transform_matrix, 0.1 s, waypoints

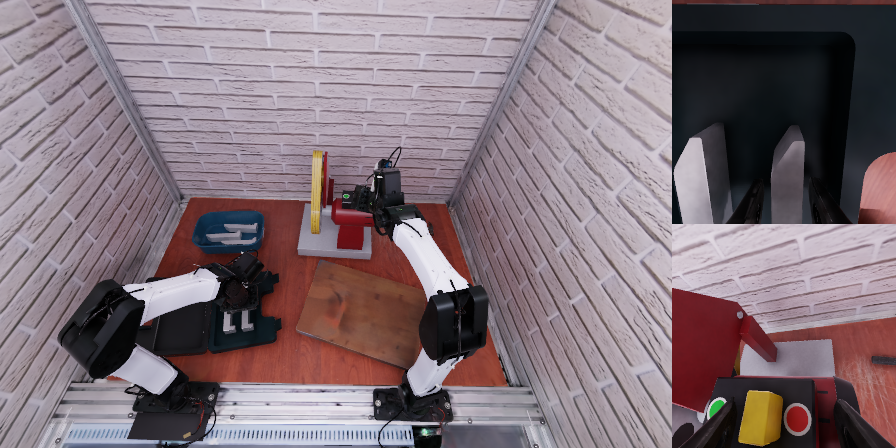R 492 -178 286, 82 20 -53, 6 -96 -28, 67. L 251 182 30, 21 4 -98, 22 -98 1, 32. Camera -132 -80 887, 65 -1 -76, 2 -100 3
right matrix: 0.568 0.056 0.821 0.492 -0.200 -0.959 0.203 -0.178 0.799 -0.279 -0.533 0.286; gripper: 0.067
left matrix: 0.952 0.219 0.214 0.251 0.216 -0.976 0.039 0.182 0.218 0.009 -0.976 0.030; gripper: 0.032

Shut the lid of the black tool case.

right matrix: 0.588 0.071 0.806 0.424 -0.183 -0.959 0.218 -0.178 0.788 -0.276 -0.551 0.288; gripper: 0.062
left matrix: 0.954 0.220 0.206 0.250 0.215 -0.976 0.044 0.185 0.211 0.002 -0.977 0.098
